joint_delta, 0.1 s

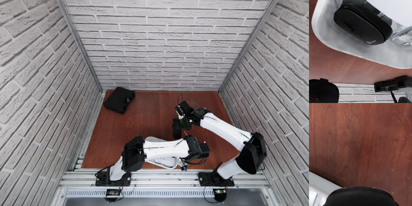R joints 39 89 74 -55 -1 35, 277 -83 157, 25 22 -94, 8 -97 -21, 56. L joints -80 118 106 -85 -35 79, 158 -46 153, 53 20 -82, -33 94 2, 79. Camera -111 83 882, 63 -2 -78, 0 -100 2

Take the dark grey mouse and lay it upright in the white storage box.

R504530555513510478485 L493543546464395600501
